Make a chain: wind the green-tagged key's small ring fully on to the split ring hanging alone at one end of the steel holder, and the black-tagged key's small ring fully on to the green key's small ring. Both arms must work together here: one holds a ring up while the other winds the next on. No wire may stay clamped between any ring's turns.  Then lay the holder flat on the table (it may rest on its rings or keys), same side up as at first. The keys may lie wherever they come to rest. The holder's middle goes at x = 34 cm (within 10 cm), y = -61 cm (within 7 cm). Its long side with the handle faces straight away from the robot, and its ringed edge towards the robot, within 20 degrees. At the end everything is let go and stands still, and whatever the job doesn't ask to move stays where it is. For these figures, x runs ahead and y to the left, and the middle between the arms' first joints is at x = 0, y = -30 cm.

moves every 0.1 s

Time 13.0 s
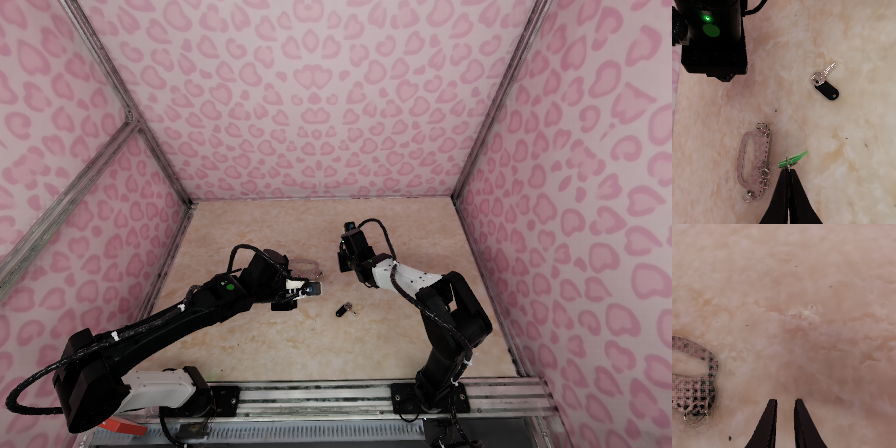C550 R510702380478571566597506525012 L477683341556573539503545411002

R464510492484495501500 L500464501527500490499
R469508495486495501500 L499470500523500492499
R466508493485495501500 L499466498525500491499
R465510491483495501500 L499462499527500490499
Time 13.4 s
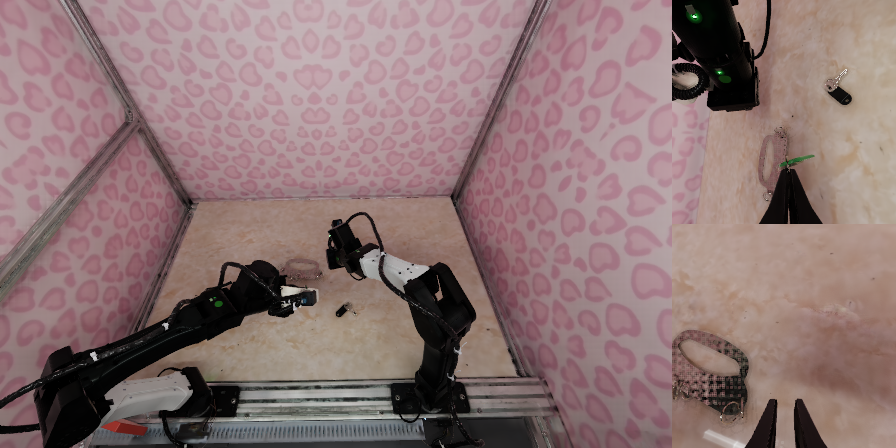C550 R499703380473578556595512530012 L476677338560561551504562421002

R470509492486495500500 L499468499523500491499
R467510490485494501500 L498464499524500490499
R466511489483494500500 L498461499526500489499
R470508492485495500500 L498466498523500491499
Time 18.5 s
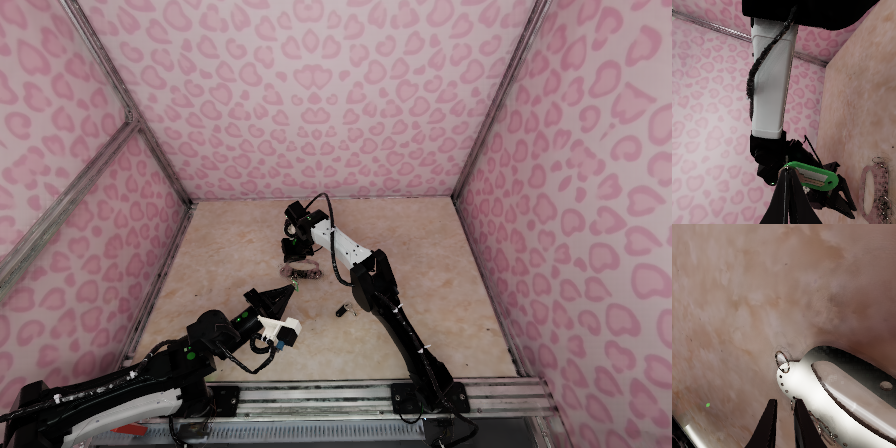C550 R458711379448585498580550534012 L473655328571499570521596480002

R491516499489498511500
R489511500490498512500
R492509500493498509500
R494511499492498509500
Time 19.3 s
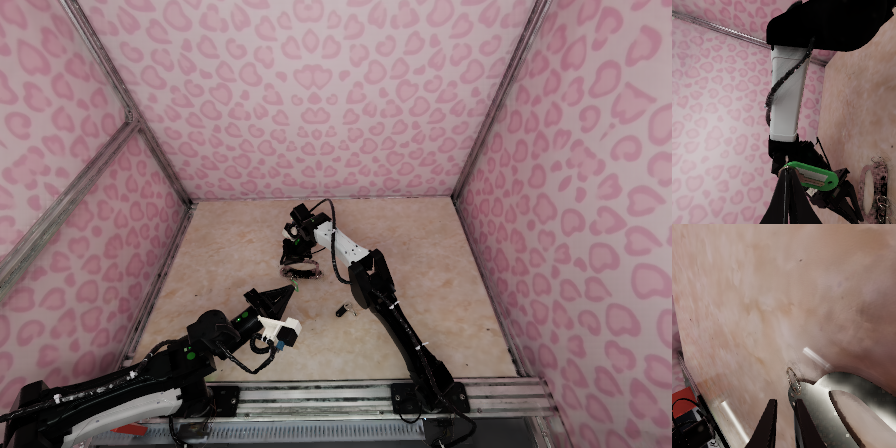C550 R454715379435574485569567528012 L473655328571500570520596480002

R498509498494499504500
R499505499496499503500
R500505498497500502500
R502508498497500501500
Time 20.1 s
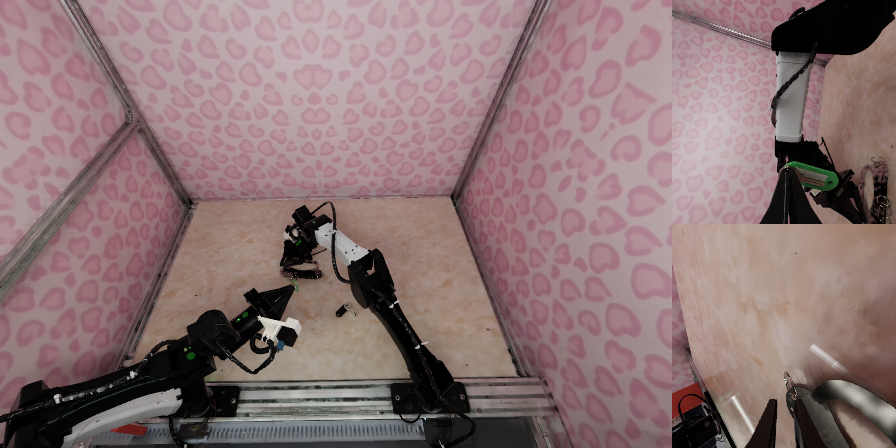C550 R453717378432571482567570525012 L473655328571500570520596480002

hold
hold
hold
hold
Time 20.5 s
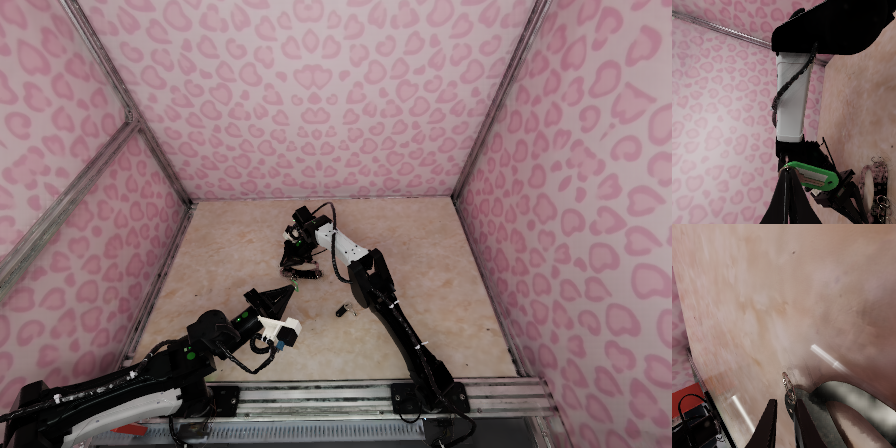C550 R453717378432571481567570525012 L473655328571500570520596480002

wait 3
R500501502
R501503503
R501503503
R500503503
R500502503
R500502502
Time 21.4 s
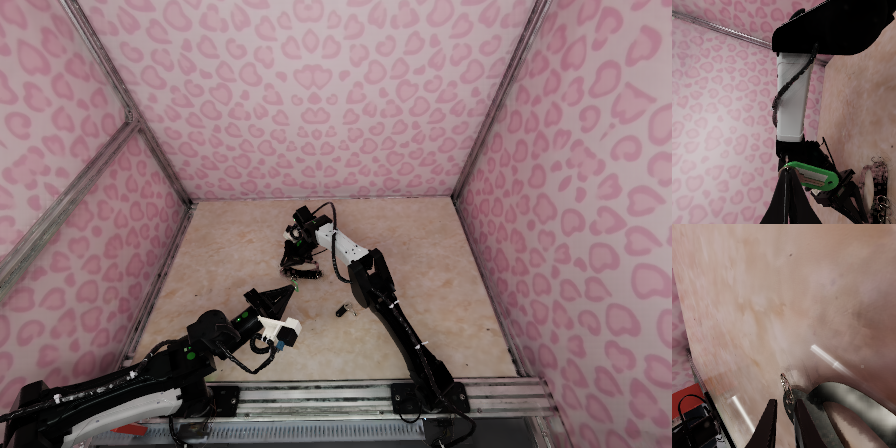C550 R453717379432571482567570525012 L473655328571500570520596480002

R500502502
R500502501
R500502501
R501503499
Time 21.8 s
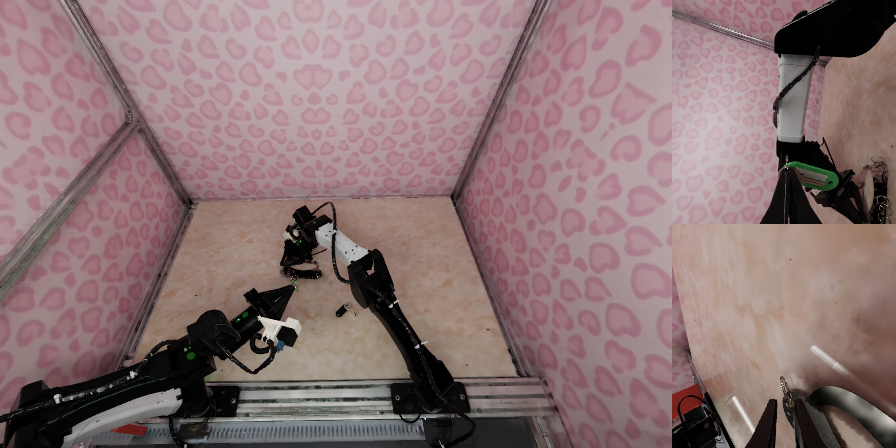C550 R453717379432571482567570525012 L473655328571500570520596480001

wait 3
R499502498
R498502497
R498503497
R498503498
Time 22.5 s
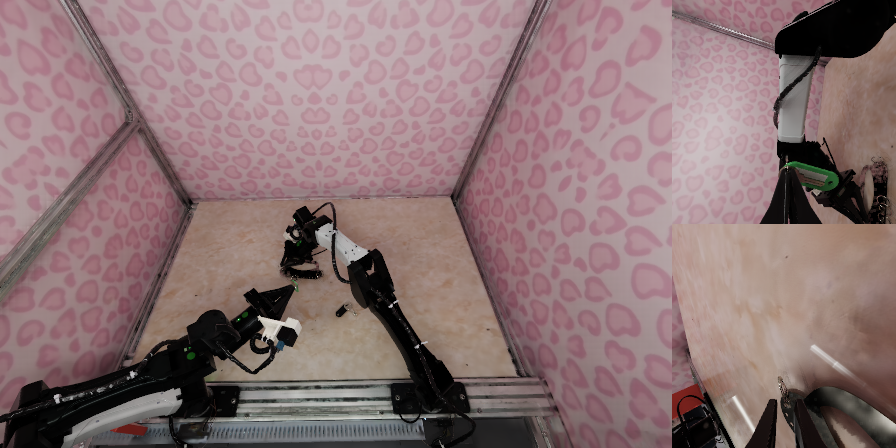C550 R453718379432571481567570525012 L473655328571500570520596480001

R499501499
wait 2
R498500499
hold
R499499501
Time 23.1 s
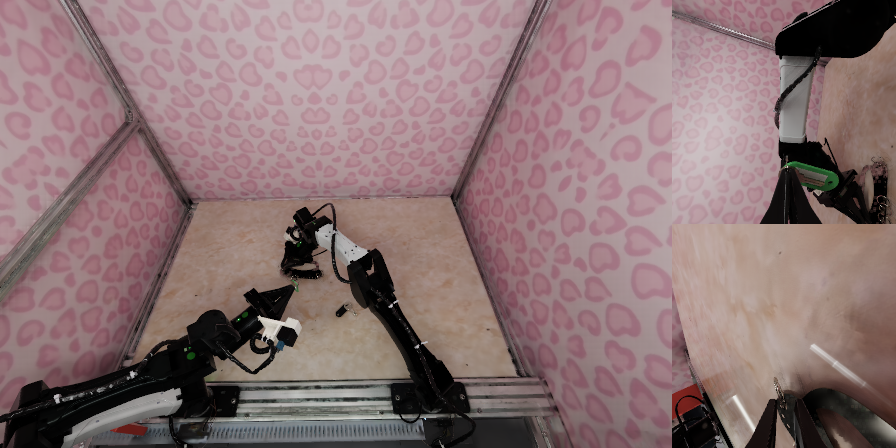C550 R454719379432571481567570524012 L473655328571500570520596480001

R499497501
R499497501
R499497501
R499497500
R500497500
R500497500
R500497500
R500497500
R500497500
R500497500
R500497500
R500497500
R500497500
R500497500
R500497500
R500497500
R500498500
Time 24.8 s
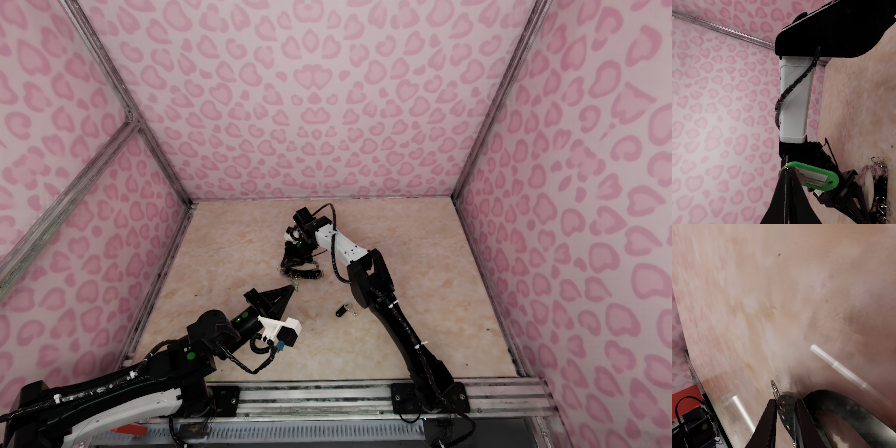C550 R453719379432571481567570524012 L473655328571500570520596480001

R498496500
R495495500
R493494500
R491494499
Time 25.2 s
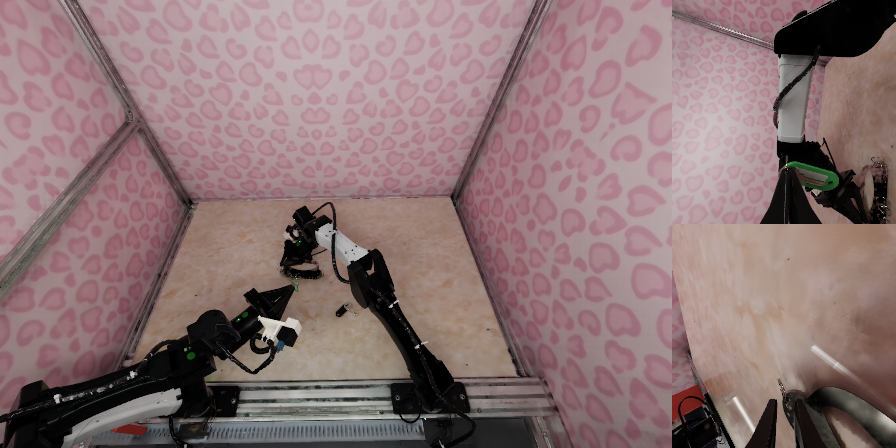C550 R453717379431571482566571525012 L473655328571500570520596480001

R493499497
R495505496
R498507497
R499507498
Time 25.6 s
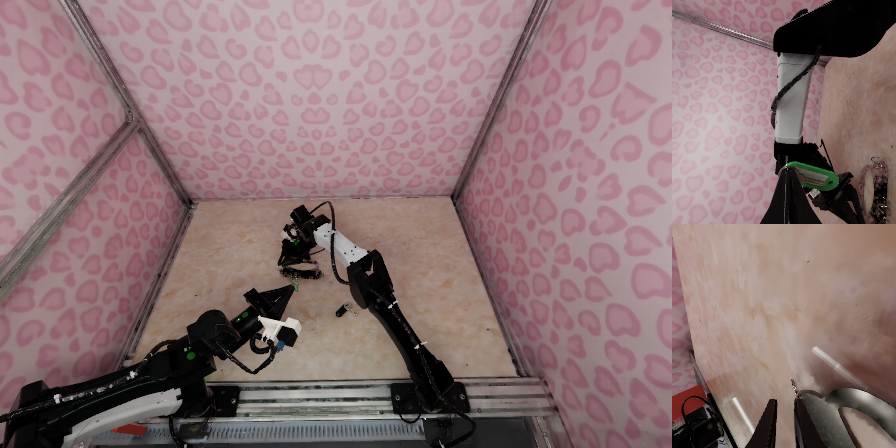C550 R451716379431570483566571525012 L473655328571500570520596480001

R499507499
R499507499
R499506499
R499508499
R500510498
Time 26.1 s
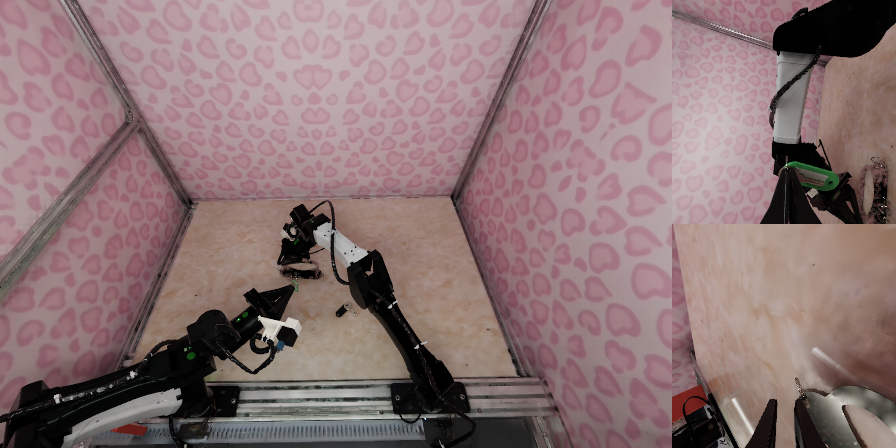C550 R451715379431571483566571526012 L473655328571500570520596480001

R500510498
R500509499
R500507500
R500503500
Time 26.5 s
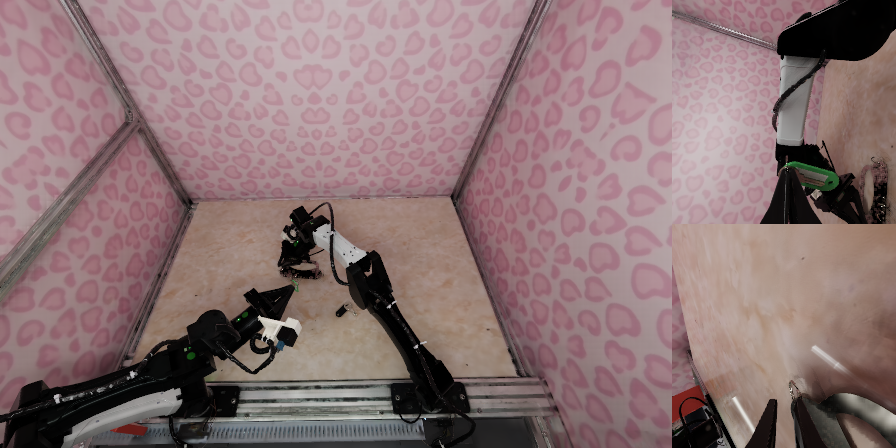C550 R451717378432571482567570525012 L473655328571500570520596480001

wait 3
R503496501
R505494501
R507495502
R508495502
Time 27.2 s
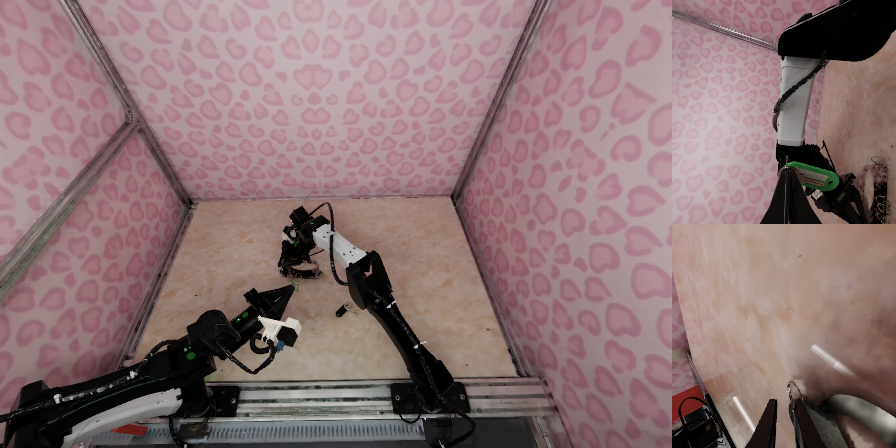C550 R451717378432571482567570524012 L473655328571500570520596480001

R508496503
R508498503
R506497503
R504499502
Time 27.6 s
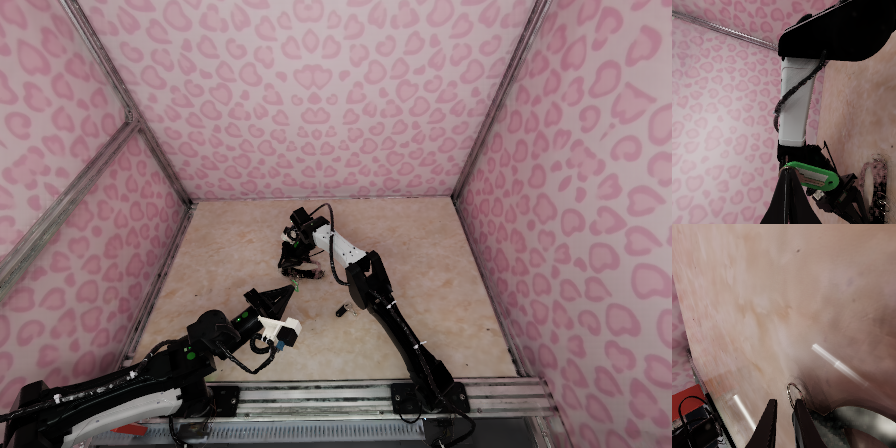C550 R451718378432571481567571524012 L473655328571500570520596480001

R505498502
R505498503
R505496504
R505495504
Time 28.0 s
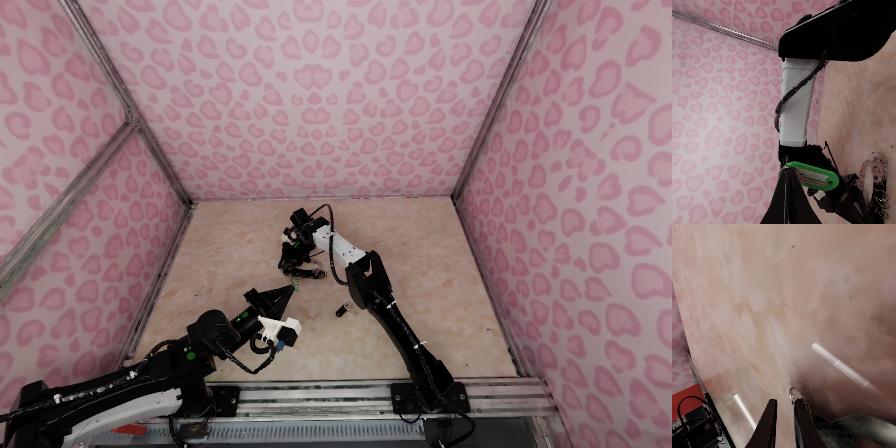C550 R451719378432571480567570524012 L473655328571500570520596480001

R505495505
R505495504
R504495503
R504496503
R503496503
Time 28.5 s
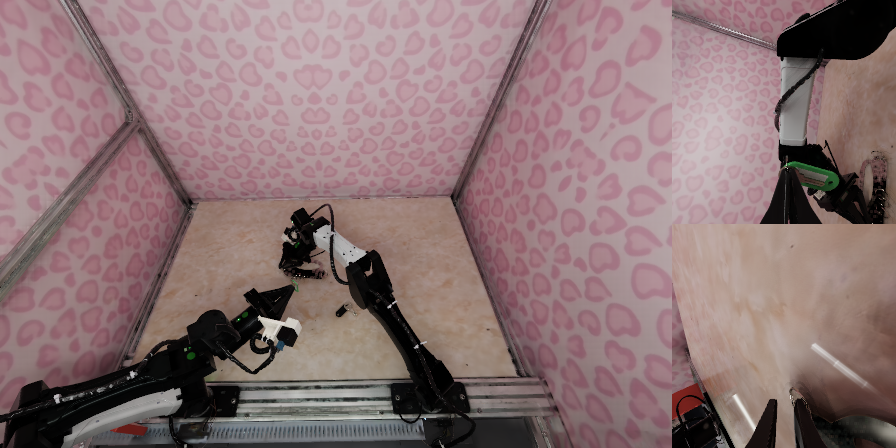C550 R452719378432571481567570524012 L473655328571500570520596480001

R502496503
R501496502
R500496501
R500496501
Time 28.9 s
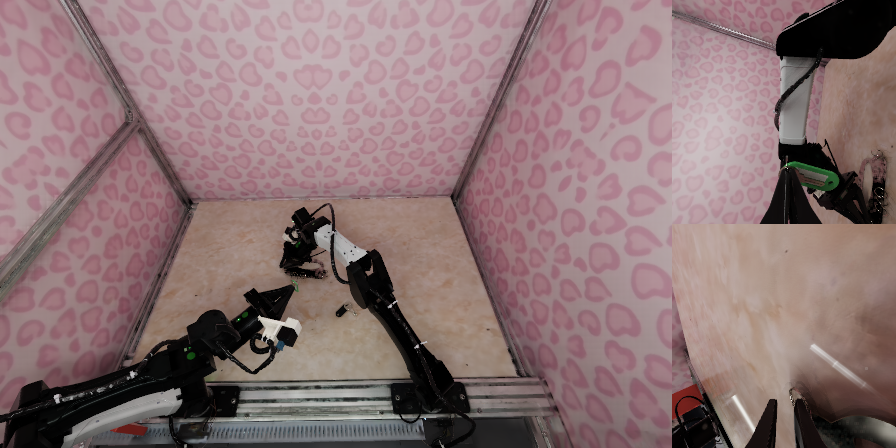C550 R453719378432571481567570525012 L473655328571500570520596480001

R499496500
R499496500
R499496500
R499496500
R499496500
R499497500
R499497500
R499497500
R499497500
R499498500
R499498500
R499498500
R498495500
R498492500
R498491500
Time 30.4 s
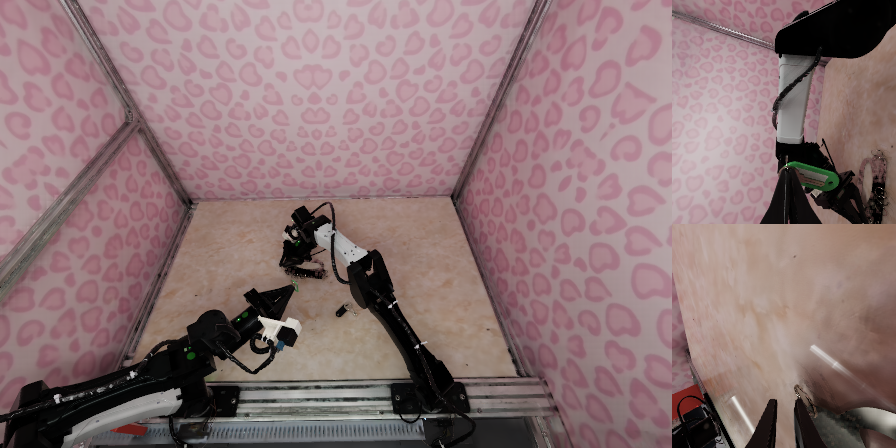C550 R452717379432571482567570525012 L473655328571500570520596480001

R499493499
R501498498
R504501498
R507501500
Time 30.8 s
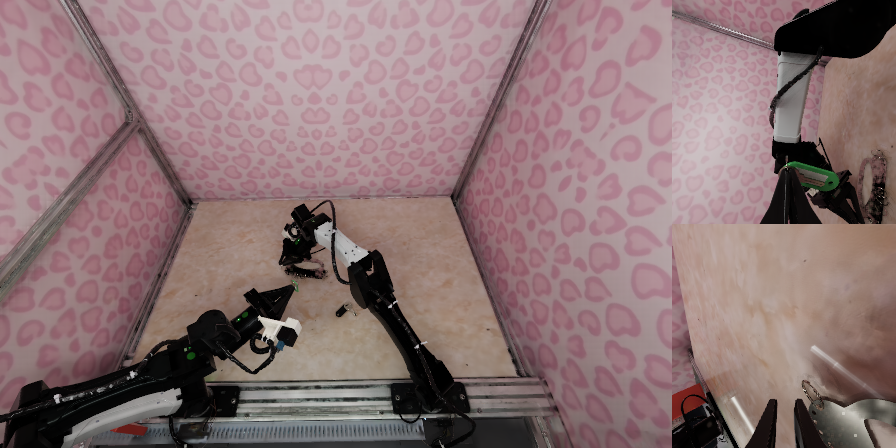C550 R453715379432571482567570525012 L473655328571500570520596480001

R509501502
R509503501
R509506500
R508509498
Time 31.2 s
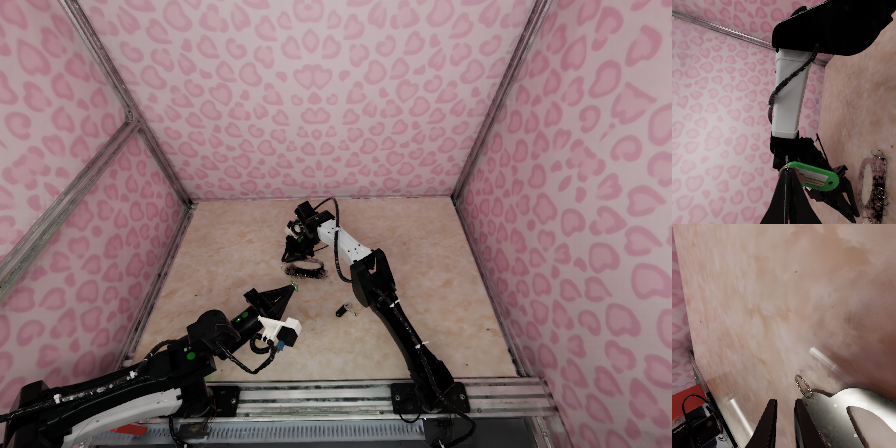C550 R455713381432571484567570526012 L473655328571500570520596480001

R507509497498498499500
R506510497
R505510497
R504509497
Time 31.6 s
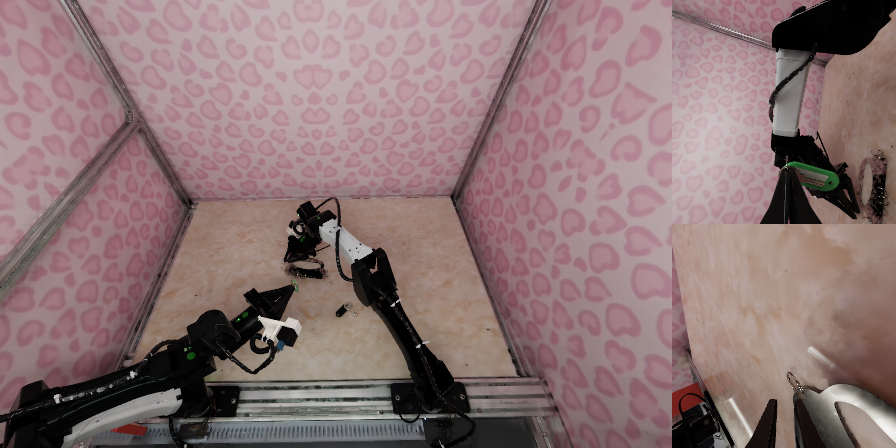C550 R457714381432572483567569526012 L473655328571500570520596480001

R503509496
R501508496
R501507496
R500506496
R500506496
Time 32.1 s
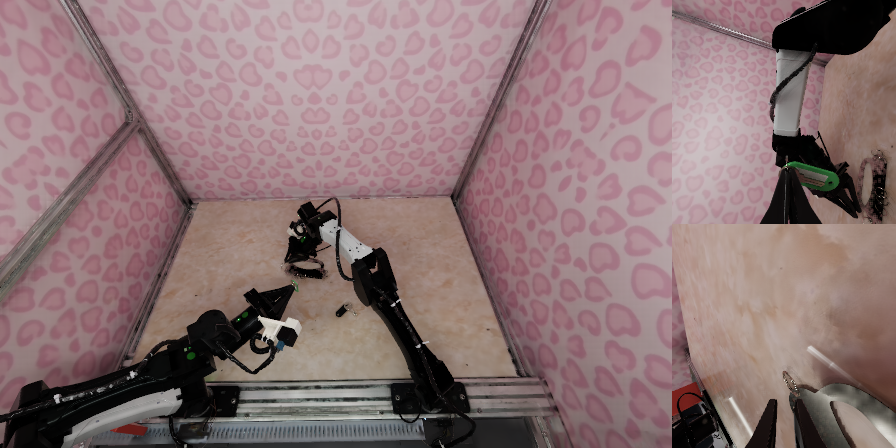C550 R457715381432572483567569526012 L473655328571500570520596480001

R500506496
R500505497
R500503498
hold
